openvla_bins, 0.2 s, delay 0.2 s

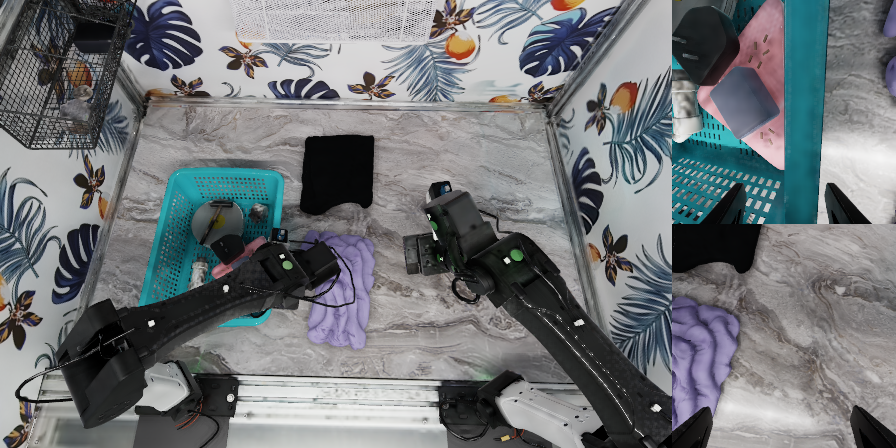R 180 40 722, -7 -7 100, 99 -15 6, 91. L -143 133 797, -32 15 93, 94 16 30, 53. Camera 871, -1 -41 -91

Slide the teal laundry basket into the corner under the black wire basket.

128 128 128 128 128 128 251 129 128 128 128 128 128 0
